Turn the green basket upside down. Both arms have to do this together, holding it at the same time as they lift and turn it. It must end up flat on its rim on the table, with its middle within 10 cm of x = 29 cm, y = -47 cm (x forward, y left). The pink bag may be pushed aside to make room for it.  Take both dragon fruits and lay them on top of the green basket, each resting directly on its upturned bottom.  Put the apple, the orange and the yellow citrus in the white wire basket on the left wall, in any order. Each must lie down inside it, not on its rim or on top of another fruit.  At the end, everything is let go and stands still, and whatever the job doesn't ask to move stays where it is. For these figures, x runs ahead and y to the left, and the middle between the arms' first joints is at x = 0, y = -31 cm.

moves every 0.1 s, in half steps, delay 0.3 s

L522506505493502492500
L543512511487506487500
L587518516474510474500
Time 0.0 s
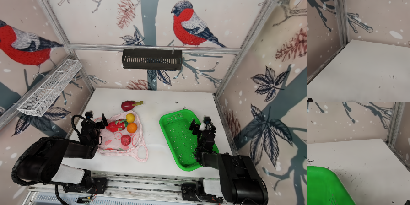C550 R578671351526518595597497474090 L407667359473514595596505527091

L618518520465510462500
L638520495451506459500
L638530465439500460500
L617530420432492470500
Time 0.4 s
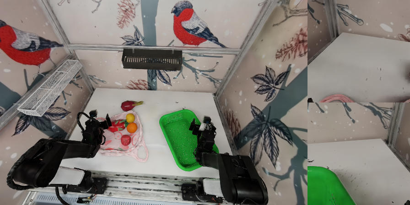C550 R578671351526518595597497474090 L420668362483524596598497518091

L597528389431486480500
L569540359435480494500
L548550345442478506500
L521566336457474517500
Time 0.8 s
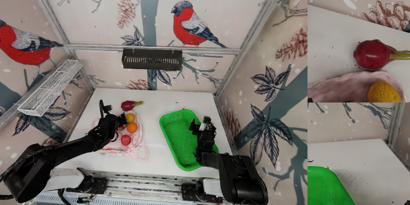C550 R578671351526518595597497474090 L448666357498549587597481512091

L506570341470474526500
L489558358486474529500
L480534379500476528500
L472508416509478521500
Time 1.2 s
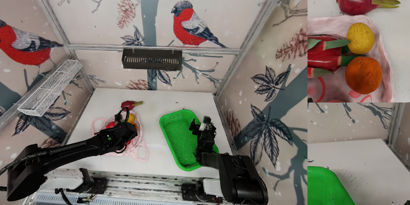C550 R578671351526518595597497474090 L463675333497569572598486517091

L472494444513480519500
L468486470513484515500
L471482486513488513500
L474480498511492511500
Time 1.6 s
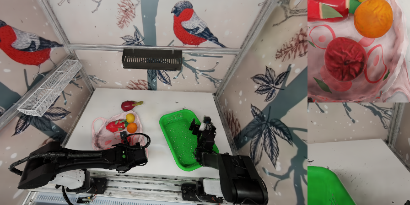C550 R578671351526518595597497474090 L465682314488571570598496521091

L478480501509494511500
L480482505509496511500
L484482505507498512500
L484484505507498512500
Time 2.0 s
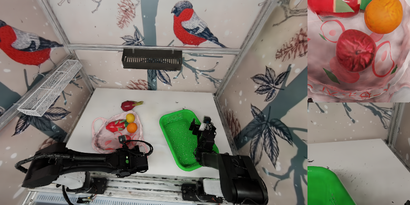C550 R578671351526518595597497474090 L463681312484569571597496526091

L484484505507500514500
L486486505505500512500
L488490503503500510500
L492494501502500506500
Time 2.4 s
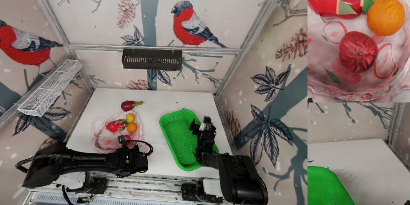C550 R578671351526518595597497474090 L463680313482568571596497527091

L496498500
hold
hold
hold
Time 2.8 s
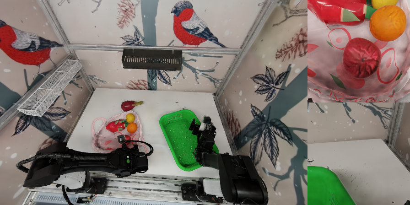C550 R578671351526518595597497474090 L461679313480566573596500527091

hold
L517514519500506494500
L535526540501512488500
L520548563501510490500
L497562578502506496500
L487564577
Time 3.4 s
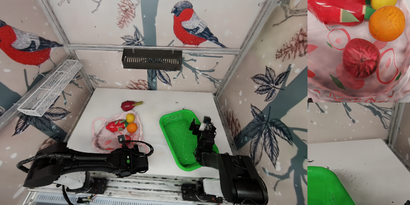C550 R578671351526518595597497474090 L463680314482566573597498525091

L493558571502506498500
L496550558500506498500
L493546551498504498500
L494536534
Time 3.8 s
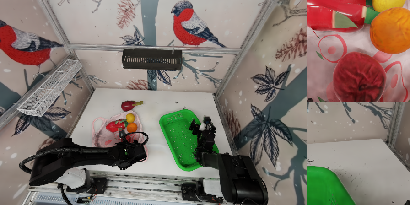C550 R578671351526518595597497474090 L459688324480565573596499527091

L497530520498506496500
L505518510498506496500
L508514505498506496500
L506512504498504496500
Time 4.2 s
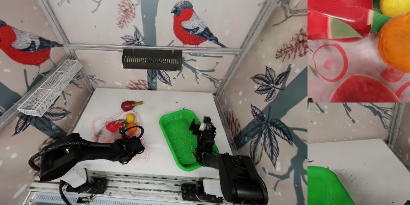C550 R578671351526518595597497474090 L455694332477565573596502528091

L504510502496504494500
L502510502496502496460
L502510502496502496460
L502508500498502496460
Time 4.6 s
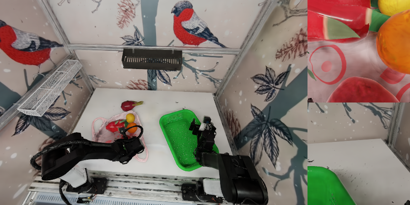C550 R578671351526518595597497474090 L456695332478565573596502527091

L502508498498502496460
L502506498498502498460
L502504498498502498460
hold
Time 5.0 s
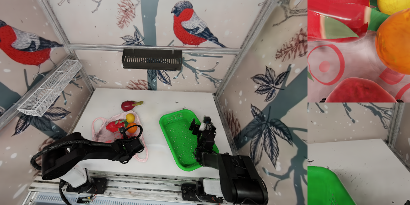C550 R578671351526518595597497474090 L456696332479565573596501526064

L500504498
hold
hold
hold
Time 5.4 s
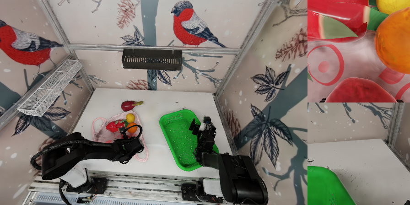C550 R578671351526518595597497474090 L456696333480565573597501526064

hold
L500476494
L501452488
L497410492502500502490
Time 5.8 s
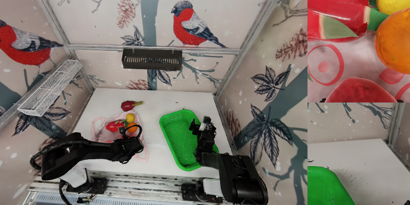C550 R578671351526518595597497474090 L456696333480565573597501526064

L494370502508498503490
L476344536518496505490
L452340557523494511490
L425350579525494518490
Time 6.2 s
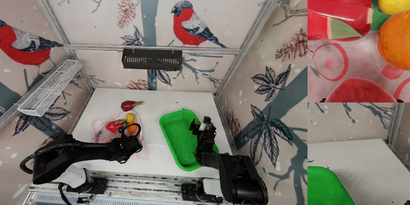C550 R578671351526518595597497474090 L455688331482568571597500525064

L416356592528496522490
L420352599532500524490
L431344607535502520490
L439336610537504516490
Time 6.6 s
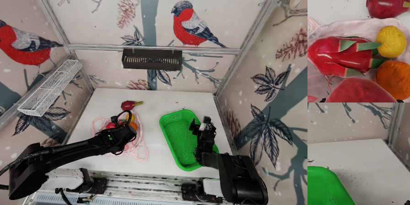C550 R578671351526518595597497474090 L446669341479563575596498529064

L443332614539504514490
L443330612539504514490
L443328612539504512490
L443332612539504512490
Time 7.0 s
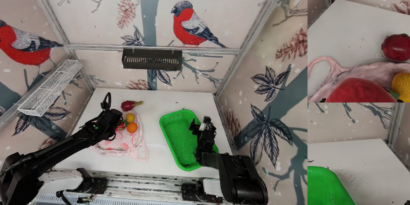C550 R578671351526518595597497474090 L433652356472553580595502531064

L441336612537504512490
L441338610537504514490
L441334608539502512490
L439332606541502511490
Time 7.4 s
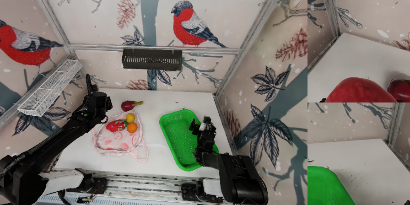C550 R578671351526518595597497474090 L421632372470540586595502532064

L437332602541502511490
L428338599539500512490
L422344597537498512490
L407372584531494510490
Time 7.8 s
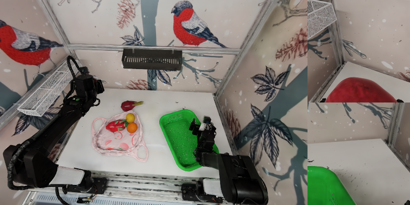C550 R578671351526518595597497474090 L411616387468530590595503533064

L395402573525490508490
L381436558518486505490
L377458550512482503490
L377474544508482503490
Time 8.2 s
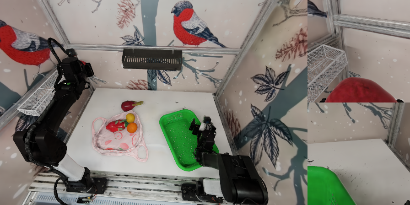C550 R578671351526518595597497474090 L393598404464516592593502536064

L376478542506482502490
L392490535500484500490
L406500530496484496490
L447520517487488491490
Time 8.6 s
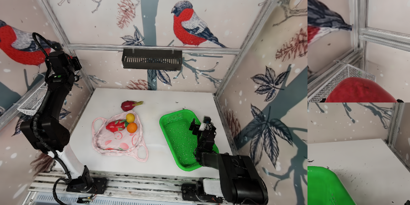C550 R578671351526518595597497474090 L371598413455515588589502545064

L479534509483492487490
L502546500481496485490
L510546497483496485490
L512534499489496487490
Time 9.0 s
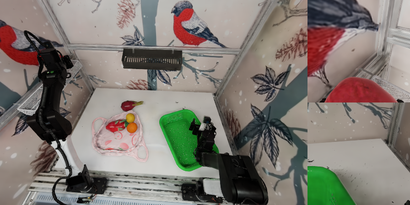C550 R578671351526518595597497474090 L359603417450523584586503550064

L510522503495494490490
L506508504500494494490
L502496504504494498490
L502494504504494500490
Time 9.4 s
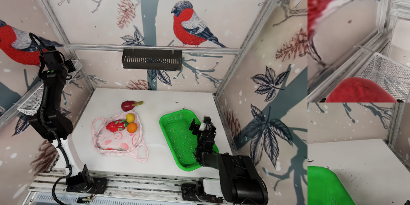C550 R578671351526518595597497474090 L360611416453535581587503549064

L502494504504494500490
L500494504504494500490
L500494504504494500490
L498494504504494500490
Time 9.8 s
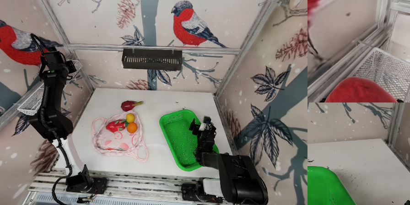C550 R578671351526518595597497474090 L360612416453536581587502549064

L496492502504494502490
L496492502
L496492500
L496494500
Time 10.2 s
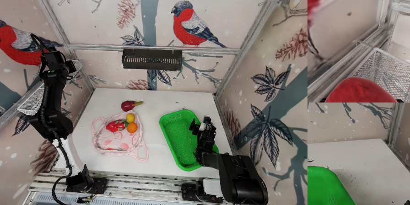C550 R578671351526518595597497474090 L360612417452536580586501551064

L498494502
L500494502
L500494502
L500494502502502500528
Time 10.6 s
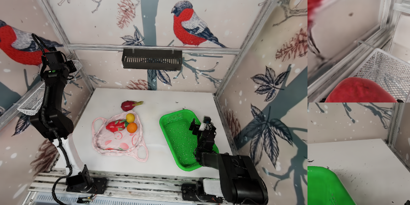C550 R578671351526518595597497474090 L360612416451536580585501552064

L500494502502502500528
L502496502502502500524
L484494493
L484494493
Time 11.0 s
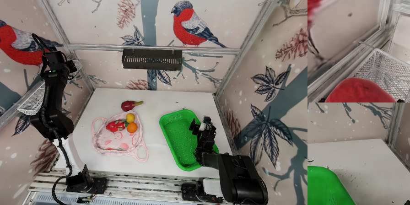C550 R578671351526518595597497474090 L363612418453535581587501550090

L484494493
L497478478
L510460463504498504500
L542442443504502504500
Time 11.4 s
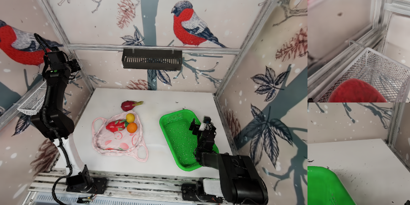C550 R578671351526518595597497474090 L363612418453535581587501550090

L575424423506508504500
L625416418508518503500
L663422423508528503500
L690462432502532498500
L688500434493528492500
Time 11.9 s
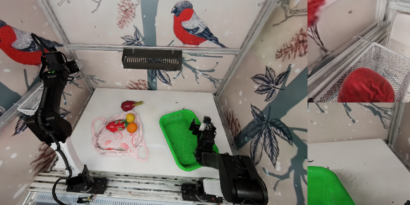C550 R578671351526518595597497474090 L366607408452535580586502551090

L664552427481514485500
L645582420473500480500
L631608411466490476500
L620618404462484476500
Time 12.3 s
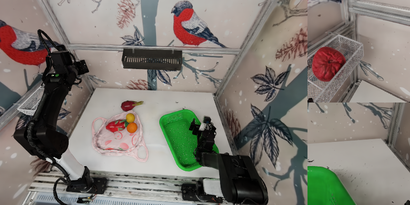C550 R578671351526518595597497474090 L394602399464535587592500538090

L612622397460480477500
L607620391460478477500
L605618387460476477500
L603624385458474477500
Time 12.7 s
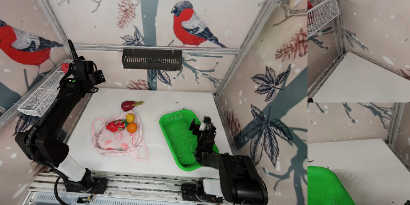C550 R578671351526518595597497474090 L415618390466552579591496542090

L601632387454474477500
L601644387451474479500
L601642385451474481500
L603634381453476479500
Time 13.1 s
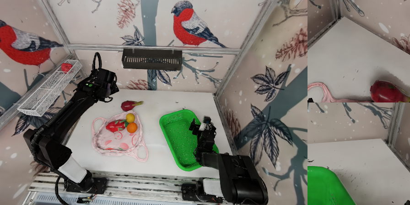C550 R578671351526518595597497474090 L431631379468565569587491549090

L602626379453476479500
L602624379453476479500
L593616384453478481500
L585604388455480483500
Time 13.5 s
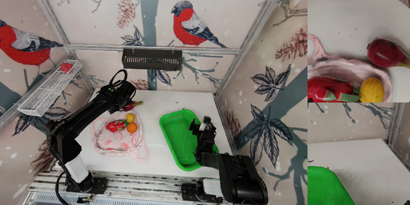C550 R578671351526518595597497474090 L451653366471581550579491560090

L560574404463484486500
L543554417469486492500
L524534430476492498500
L512526439478496501500
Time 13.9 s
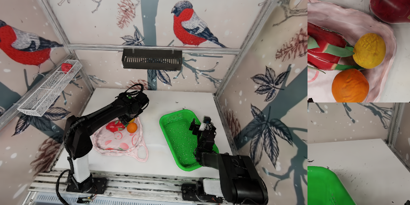C550 R578671351526518595597497474090 L466669356477591534573493568090

L504518444480500505500
L499514448480502507500
L497514450481502509500
L495512452483504509500
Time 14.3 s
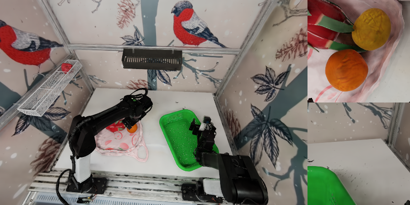C550 R578671351526518595597497474090 L469672353480593530569491572090

L495510452483504509500
L495508452483504509500
L491506456485504509500
L488506467487502509500
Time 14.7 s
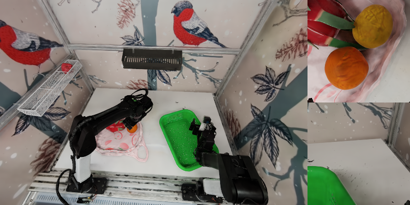C550 R578671351526518595597497474090 L470673353481594529568491573090

L487504479490500507500
L487504487494500504500
L491502493
L496502496
